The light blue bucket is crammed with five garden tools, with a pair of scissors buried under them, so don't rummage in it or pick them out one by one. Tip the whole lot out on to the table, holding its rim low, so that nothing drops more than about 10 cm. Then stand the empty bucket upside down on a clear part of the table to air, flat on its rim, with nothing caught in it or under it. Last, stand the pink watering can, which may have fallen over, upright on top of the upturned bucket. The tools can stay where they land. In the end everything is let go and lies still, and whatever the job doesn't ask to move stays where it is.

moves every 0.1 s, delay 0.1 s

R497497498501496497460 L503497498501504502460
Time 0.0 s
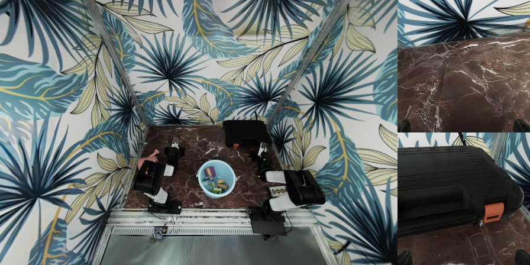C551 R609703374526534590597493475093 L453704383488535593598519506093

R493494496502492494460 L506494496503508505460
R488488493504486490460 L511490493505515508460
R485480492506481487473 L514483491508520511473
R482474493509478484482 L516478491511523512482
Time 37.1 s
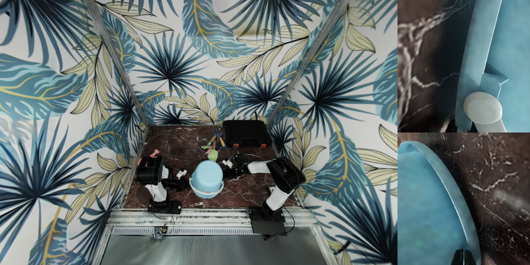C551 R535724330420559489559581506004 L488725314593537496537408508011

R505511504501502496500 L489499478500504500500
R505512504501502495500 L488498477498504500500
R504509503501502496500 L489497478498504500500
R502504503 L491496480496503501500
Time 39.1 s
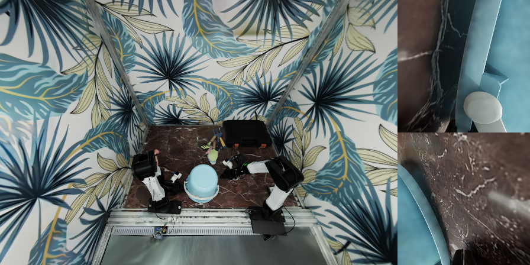C551 R537728331423563491563578506004 L479724307592538494539408508011

L502496501
L502496501
L502496501
L502497502
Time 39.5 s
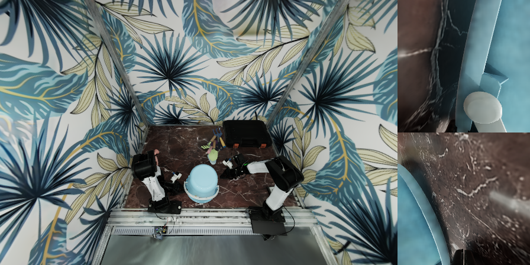C551 R537727331423562490562578505004 L479724307592538494538408509011

L501497502
L501498502
L501498501
hold
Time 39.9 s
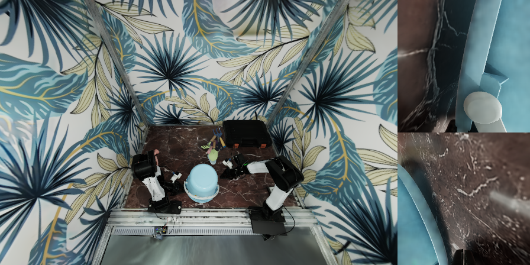C551 R537727331422562490562578505004 L479723307593537495537408509011

hold
hold
hold
hold
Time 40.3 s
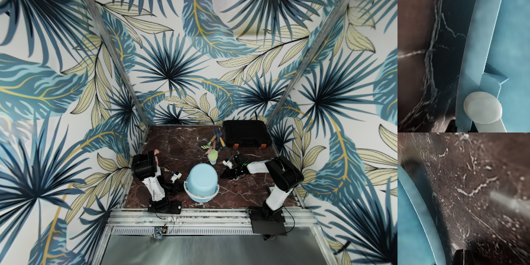C551 R537727331422562490562578505004 L479723308593537496537408510011

R502493501 L502502506499498501500
R505486501 L504504511499496500500
R507481502 L508505520499495500500
R508480504 L513507525500494500500
R506486502 L516506526501496500500
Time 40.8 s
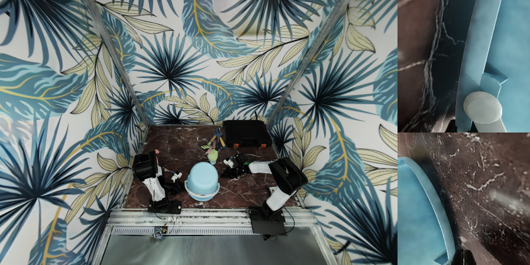C551 R538722332422562492562578506004 L482724310593537496537408513011

R504492499 L518505525502496500500
R500497496 L515503519503498500500
R497499497 L513503512504500500500
R495502499 L507503510504501500500
